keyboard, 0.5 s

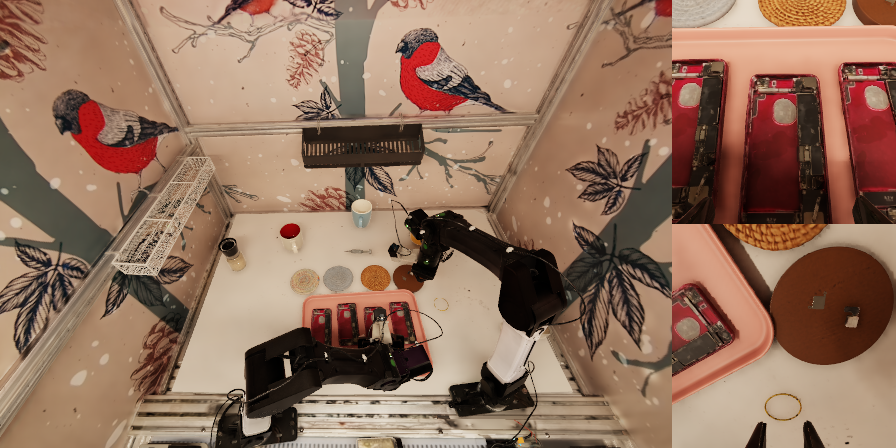R 238 756 453, 0 100 -1, 47 1 88, 21. L 87 816 286, -1 71 70, 100 -1 2, 78. Camera 863, -3 74 67, 100 4 0

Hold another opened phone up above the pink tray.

L> f10
